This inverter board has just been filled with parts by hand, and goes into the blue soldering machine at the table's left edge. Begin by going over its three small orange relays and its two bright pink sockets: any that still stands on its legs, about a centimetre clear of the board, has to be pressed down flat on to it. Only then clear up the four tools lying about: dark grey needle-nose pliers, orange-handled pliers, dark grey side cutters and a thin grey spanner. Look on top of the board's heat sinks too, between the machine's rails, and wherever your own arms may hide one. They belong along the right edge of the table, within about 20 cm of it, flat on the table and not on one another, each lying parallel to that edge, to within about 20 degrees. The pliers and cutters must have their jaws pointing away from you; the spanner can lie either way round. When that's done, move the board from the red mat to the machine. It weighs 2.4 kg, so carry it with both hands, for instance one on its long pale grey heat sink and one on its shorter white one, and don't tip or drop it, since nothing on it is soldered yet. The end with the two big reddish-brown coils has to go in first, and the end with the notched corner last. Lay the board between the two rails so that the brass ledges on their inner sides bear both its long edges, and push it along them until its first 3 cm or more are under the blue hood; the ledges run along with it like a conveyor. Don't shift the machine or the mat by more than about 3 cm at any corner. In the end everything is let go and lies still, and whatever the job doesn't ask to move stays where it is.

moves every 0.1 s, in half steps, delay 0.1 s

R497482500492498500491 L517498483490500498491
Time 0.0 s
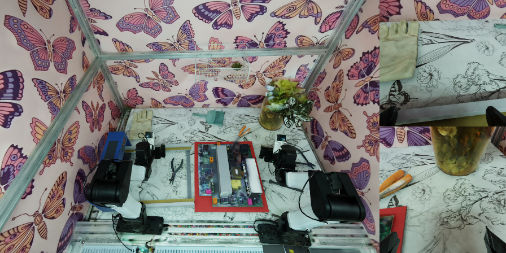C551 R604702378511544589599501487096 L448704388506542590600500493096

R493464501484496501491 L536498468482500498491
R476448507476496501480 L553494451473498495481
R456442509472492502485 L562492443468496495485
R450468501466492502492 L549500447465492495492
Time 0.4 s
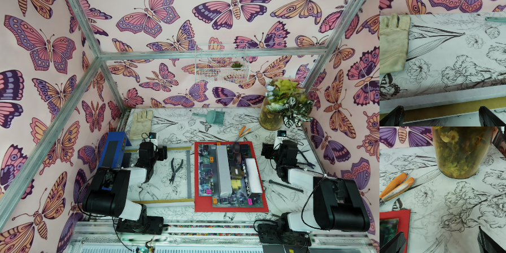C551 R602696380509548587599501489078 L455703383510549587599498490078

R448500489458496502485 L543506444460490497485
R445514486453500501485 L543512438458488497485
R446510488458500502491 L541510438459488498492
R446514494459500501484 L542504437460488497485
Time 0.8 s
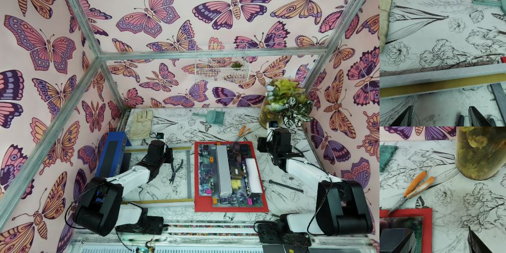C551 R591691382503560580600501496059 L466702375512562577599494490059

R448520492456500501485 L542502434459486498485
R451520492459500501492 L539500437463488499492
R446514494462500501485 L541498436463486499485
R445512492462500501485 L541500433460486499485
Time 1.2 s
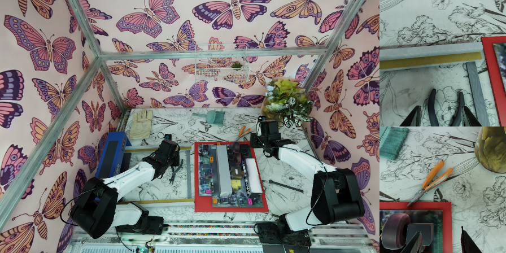C551 R580691384499573568600502500041 L476701366513575565599490491041

R448510492465500501491 L538502438462486501492
R446510494462498501484 L539502437460486502485
R444510491460498502485 L542504431459486504485
R446510491463498502492 L539502434463488502492
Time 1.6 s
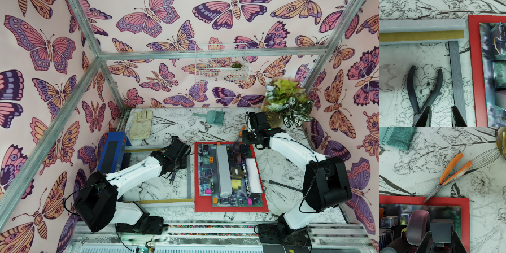C551 R570691387496582556600503502019 L485700358513585552599488496019

R441510488462496504491 L542500431462488501491
R439512484459494504491 L544500427459488501491
R441510485462494504500 L543498433460490502500
R438512482459492504496 L546498430459490501496
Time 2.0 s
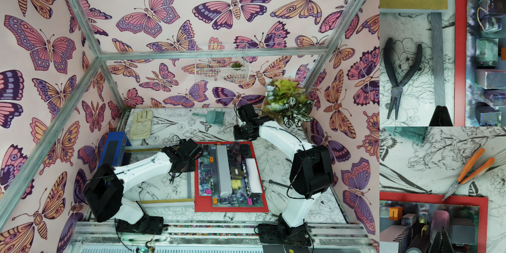C551 R560691390493589544600505505004 L495700350513592537599486500003

R437514478457492505500 L545498426458490502500
R442512481459492504500 L542498429460492502500
R441520476457492505500 L545498426459492504500
R441526474455492505500 L548498423457490505500
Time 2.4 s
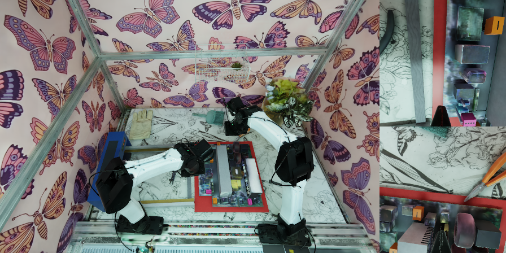C551 R550692393489594531599509509000 L505699341514597521599485504000

R445528472457492505500 L545498429460492505500
R454540470457492505500 L541506430460492505500
R467546463457492505500 L534512434462492506500
R474546464460492505500 L528516440465492507500
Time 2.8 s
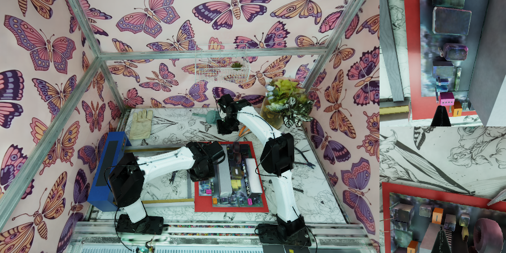C551 R540695394484597517598514512000 L514699333515599505598485508000

R478542466465494504500 L525514445469494508500
R486528466473494501500 L511506459479494507500
R493524467477494500500 L505508470483496505500
R498522469482494501500 L496514479487496507500
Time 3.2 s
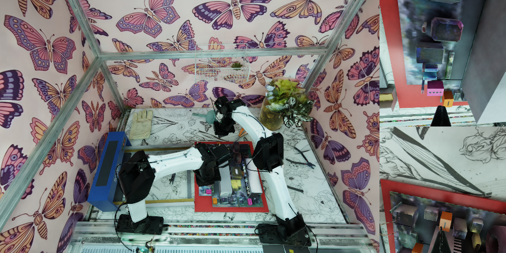C551 R537701394482598506598518512000 L519702327515599494598486512000

R498524475484494501500 L495520480487496507500
R499526476486496500500 L495524483490498507500
R500532477484496498500 L495524483490498507500
R500536480484496498500 L492526483490498507500
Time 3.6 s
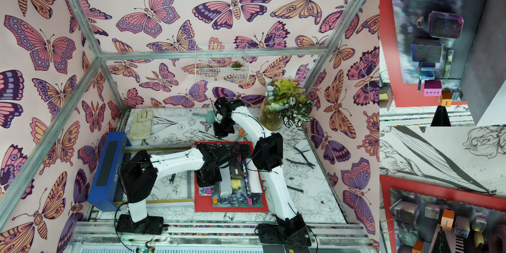C551 R537702393481598503598519512000 L521704327515598491598486513000

R499536482486496500500 L490530481489498508500
R500530483489496500500 L489526483491498508500
R500522483490496501500 L490520484491498508500
R502516484492496500500 L489514486494498508500
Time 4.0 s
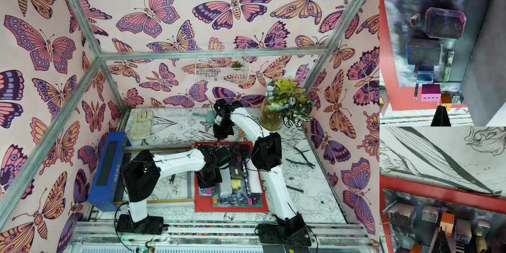C551 R536706392481598500598519512000 L521706326515598489598486513000

R500510486492496500500 L488512484494498508500
R502508484492496500500 L486510486494500508500
R502508484492496500500 L486510486493500510500
R502508484492498500500 L485510487494500508500
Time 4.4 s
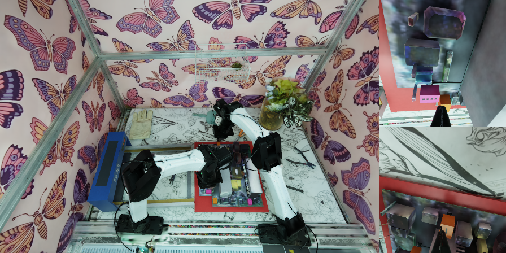C551 R536707392481598500597519512000 L521707326515598489598486514000

R503508486493498498500 L486508488494500508500
R503508489493498498500 L490502493
R503506492 L493500496
R501504496
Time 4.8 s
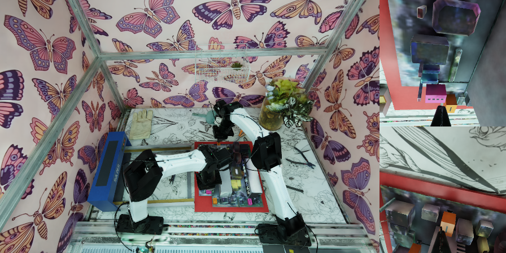C551 R536708390481598497597519513000 L520708324512598487598490514000

hold
R497492506
R497490506 L503498503
R499494504 L503498503
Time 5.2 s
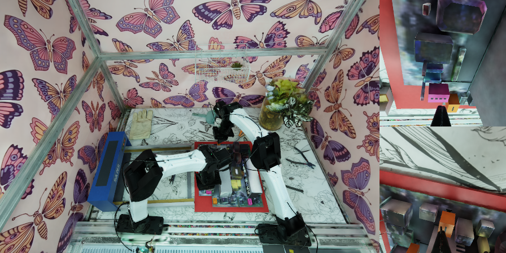C551 R536708390481598495597519513000 L519708324511598486599491514000

L504498501
L504498501
L504498501
L504498501
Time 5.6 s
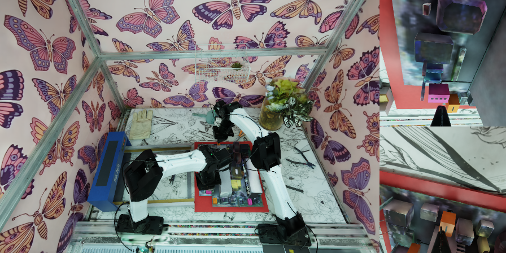C551 R536708390481598496597519513000 L519708324511598486599491514000

L504498501
L504498501
L503496503
L503498503
L501498501
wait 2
R500510500 L500512500
R499522501 L500522500
R499532501 L501532501
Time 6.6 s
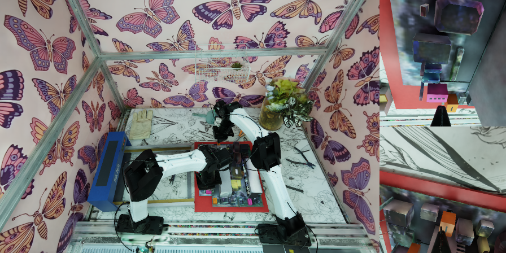C551 R536708390481598496597519513000 L520708324512598486599490514000

R499536501 L497540500
R506546497497502497500 L486546497500500506500
R511552492493502493500 L479544495498500510500
R511546492493502493500 L479536495498500510500
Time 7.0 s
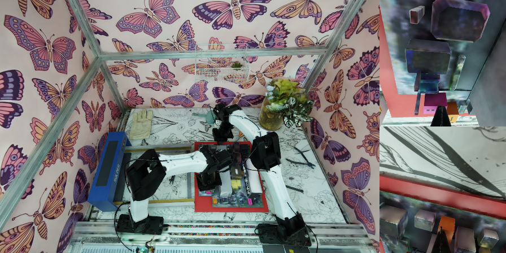C551 R536713390482598494597519513000 L520712325512598487599490514000

R516548485490500490500 L472540494498500513500
R517558480487500487500 L466542491497500514500
R522566476486500486500 L462544490497500517500
R523572475483500486500 L459542489495500518500
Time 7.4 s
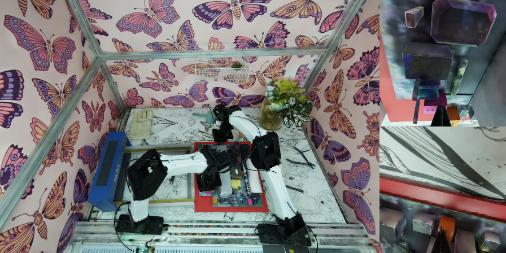C551 R536713390482598494597519513000 L520713325512598487599490514000

R526576472482500484500 L456540489497500520500
R526582469480500483500 L455540488495500521500
R527586468479500481500 L452544488497500523500
R530592465479500481500 L448546486495500524500
R532596464478500480500 L445550486497500525500
R530596462478500480500 L445548486495500524500
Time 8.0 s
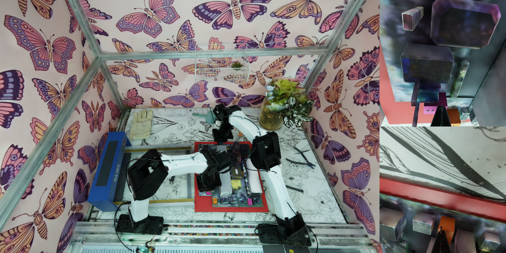C551 R536713390481598495597519513000 L520714325512598487599490514000

R530596462476500478500 L445548486495500524500
R532596464476500478500 L445548486497500525500
R532596464476500478500 L445548486495500524500
R532596464476500478500 L445548486495500524500
R532596464476500478500 L445548486497500525500
R533596465476502478500 L445548486497500525500
R533594465476502478500 L445548486495500524500
R523568475483502486500 L459532489495500518500
R513540485490500490500 L472516491497500511500
R506512494497500497500 L483500494499500504500
R497484503503502503500 L496482496499500499500
R503458503 L494470497
R510432502 L494458500
R528416495504502499500 L496452513501498499500
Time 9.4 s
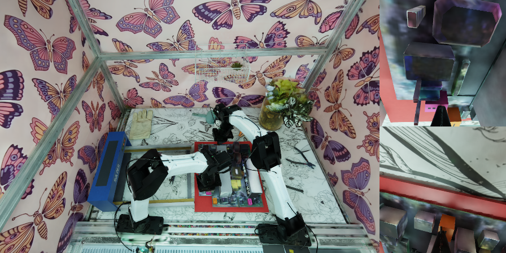C551 R536711390481598496597519513000 L520713324511598486599491514000

R548424481500504494500 L497452523
R570432469496504493500 L497454528501496496500
R561434474499504493500 L491464525
R560438458504504493500 L490472530
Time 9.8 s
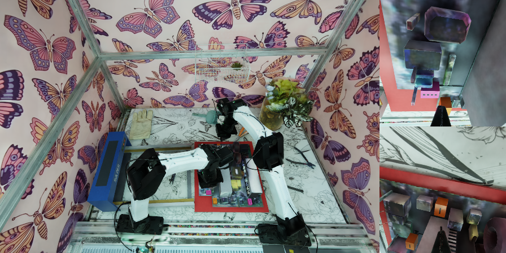C551 R541702390481598496598519511000 L522707327512598487598490516000

R559452440506502494500 L492476532501498499500
R565462429507502493500 L497474540501496496500
R546462461514502497500 L495484532
R541468471518504496500 L492494532
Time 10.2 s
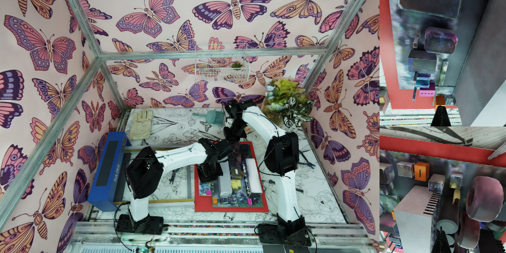C551 R550697378484598491598517509000 L522703332515598488597487519000

R542480460517504495500 L494498534499498501500
R546488436513504493500 L498494541
R537484452514504495500 L495494535500498500500
R530480457518506496500 L495494535501498499500
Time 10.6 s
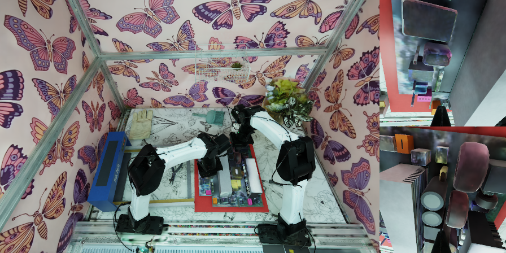C551 R556696368486599493599515508000 L523702338516598489597487521000

R528484451517508495500 L494496534499498499500
R531490431514508492500 L497496542499496499500
R523488447513508493500 L497496537
R515488446516508493500 L495496535500498500500
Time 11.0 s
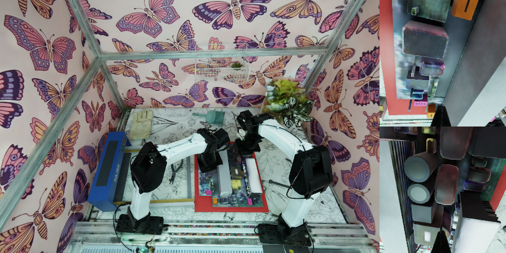C551 R560695358488599497599512507000 L523701343518598490596485524000

R511492439514510495500 L497496534499498499500
R513496421511510492500 L498496541
R511492439513510493500 L495498535500498497500
R508492442513512493500 L495498535
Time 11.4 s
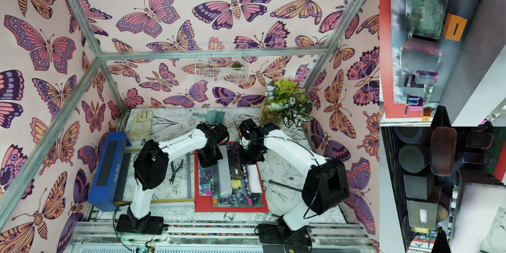C551 R561694346490599499599510505000 L524700349519598490595484526000

R508496436511512492500 L495498535499498499500
R508500420510512490500 L499498542500496497500
R511498437510512493500 L495500535
R515498435510514493500 L494504534
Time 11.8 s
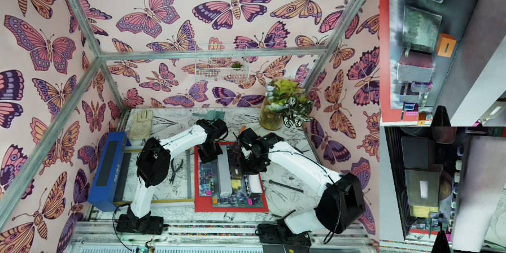C551 R560693335492600503600508505000 L525699354521597491594483529000

R518500430509516492500 L497504537499498499500
R517504414509516489500 L498506544500496497500
R517502431507514490500 L495508535
R522524442506516489500 L495516532
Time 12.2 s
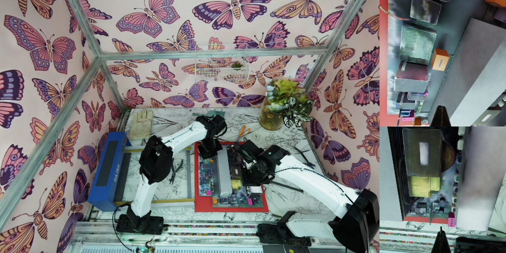C551 R560692323493600506600507503000 L525700360522597492593482531000

R525542454506518489500 L498522530500498497500
R523554455507516487500 L498526530
R515544469510514493500 L498524530
R509524492514514497500 L498516524
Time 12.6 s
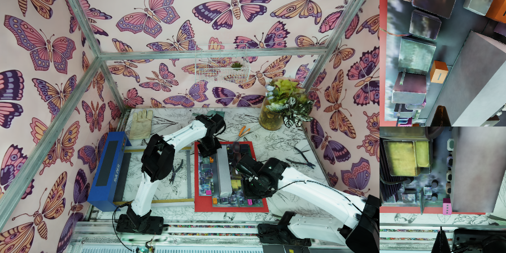C551 R562698313499600505600501500000 L525702363522597491593482533000

R506522506513514499500 L501512518
R505526511513510499500 L501510516
R507530510511508497500 L500514514
R508530509510506499500 L498516513
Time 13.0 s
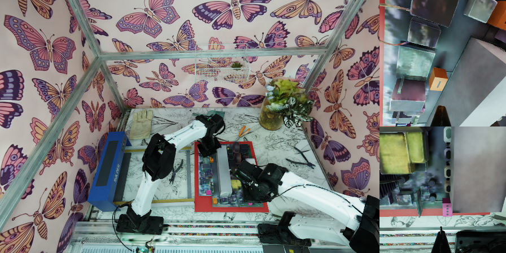C551 R562701311500600506600501496000 L525704364522597492592482534000

R505524511510506499500 L497518511501500499500
R505524511510504499500 L494522508
R505524511510504499500 L493524507
R508526509509504497500 L491526506
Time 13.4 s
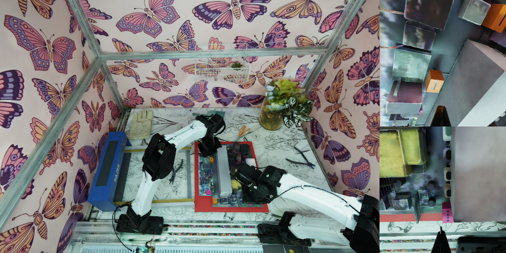C551 R562705311499600507600501495000 L526704365523597493592480533000

R508520509509504497500 L491524506
R508514509507504496500 L490522504
R508510509507504496500 L490518504
R510510507507504496500 L490518504
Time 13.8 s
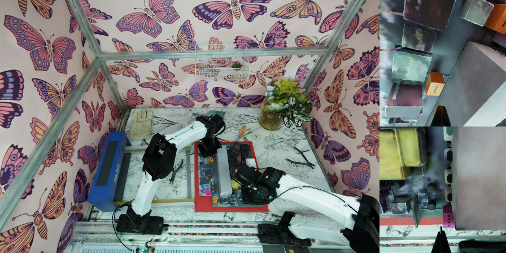C551 R562706311499600508600502495000 L526705365523597492592480533000

R510508507507504496500 L490516504
R510508507507504496500 L490516504
R508506506507504496500 L491512506
R504504504 L496508504
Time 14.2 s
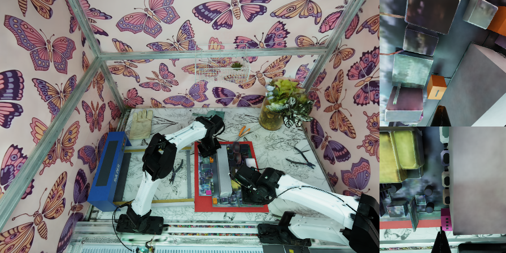C551 R563707312500600509600500494000 L525706366523597492592481534000

L499504501
hold
hold
hold
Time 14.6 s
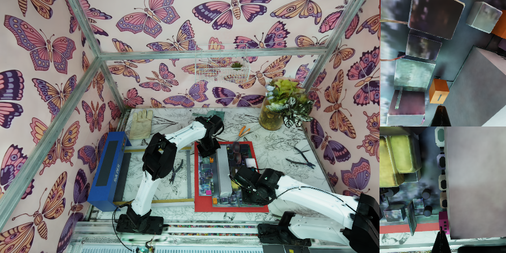C551 R563708313502599511600499493000 L525707366523597492592481534000

hold
hold
hold
R499512499 L500512500
R497524500 L500524500
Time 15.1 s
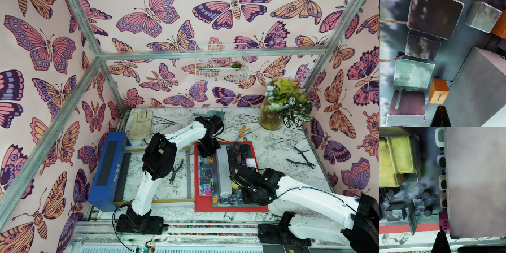C551 R563708313501599511600500493000 L525707366523597492592481533000

R499530501 L501532501
R494532506 L503532503
R499530499496500499500 L496538499499500504500
R506526492493500496500 L485546493496500510500
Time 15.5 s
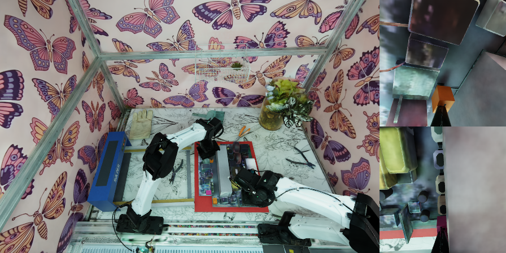C551 R564712312502599511600499493000 L524711366522597492592482534000

R507522490493498496500 L483544491494500511500
R509520486490500496500 L479546490493500513500
R513520482489500494500 L473548484491500517500
R516522479487500493500 L469554483490500518500
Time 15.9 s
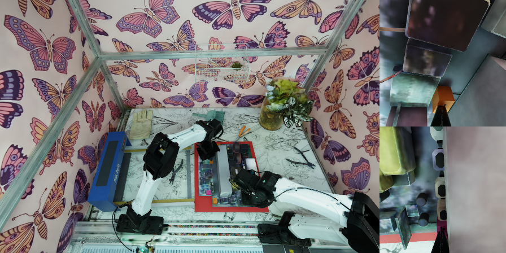C551 R564713312502599511600499493000 L524713366523597491592482533000

R519522476486498491500 L466560480487500521500
R519522473485498490500 L462564478487500524500
R522520471485498490500 L459568475487500524500
R523522469483500488500 L455572474485500525500
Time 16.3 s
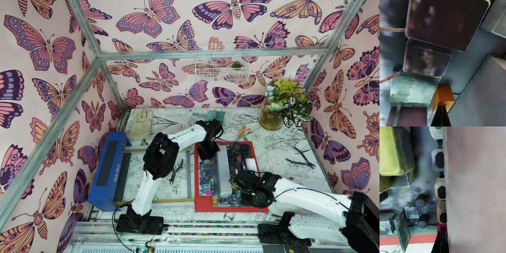C551 R564714312501599511600499493000 L524713366523597491592481533000

R525524468483500488500 L454578472485500528500
R526524466480500488500 L450582471484500529500
R526524466480500488500 L450580471484500529500
R526524466480500488500 L451580470484500529500
R526524466480498488500 L451580470484500529500
R526524466480498488500 L450580471484500529500
R525524465480498488500 L450580471484500529500
R525524465480498488500 L450580471484500529500
R525524465480498488500 L450580471484500529500
R526524466480498488500 L451580470484500529500
R517514475486498491500 L466556480490498521500
R510504485490498496500 L480532488493498513500
R502492493494498497500 L493506496497500506500
R496482501499500501500 L506482503501500496500
R496482501 L506484503
R496456504499500501514 L500466506501500499514
R496428504501500501506 L493448510504500499505
R496408515501504501510 L476440518507502502508
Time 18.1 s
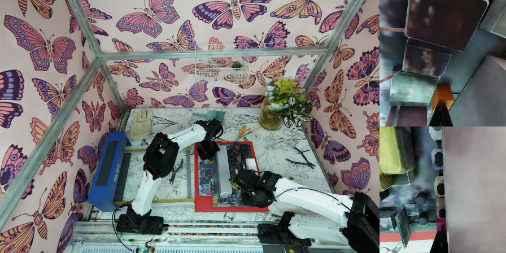C551 R563711312501599511600499493006 L524713366523597491592481533006

R504404521500510497500 L459440526513502502500
R515410524499512493506 L447438532516504502506
R520438514496510490500 L457438528517504500500
R522460531495510489512 L453444523518506502512
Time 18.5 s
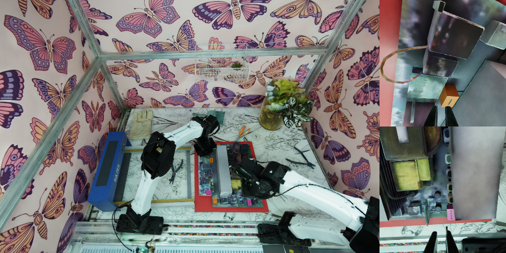C551 R561696317498599516599503489012 L519709369522597493593481532011

R525474551495510489512 L447454523518508505512
R521472577497512491507 L437460527520510506507
R512476561500506494500 L450460526518508505500
R509484564501502496512 L449460528518508505512
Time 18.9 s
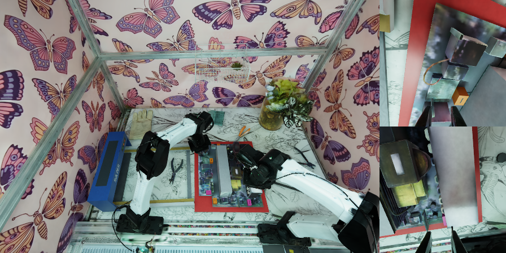C551 R564692325503599514598500480023 L512706372520598497594481529023

R510494571501502496512 L450458529521508505512
R511498589501506496506 L442460532523508506506
R506496578 L451460530521506505500
R503496581507502499512 L451460533523508503512
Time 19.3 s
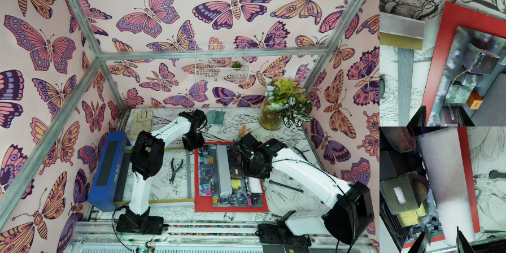C551 R566692335506599513597497475035 L504705375517599500595483525035

R503496586507504499512 L451460536523508503512
R506498601507508499507 L443460539524510505506
R504498585507504499500 L453460535523508503500
R506498584507504499511 L453460535524508505512
